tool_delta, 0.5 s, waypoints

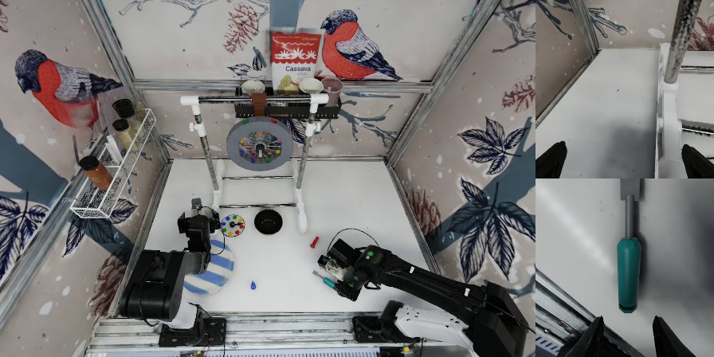R 270 841 212, -1 100 0, 59 1 81, 43. L -257 796 469, -29 36 89, 96 12 27, 99. Camera 894, 1 77 63, 100 -1 0

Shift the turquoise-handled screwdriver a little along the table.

R508500504498502501502
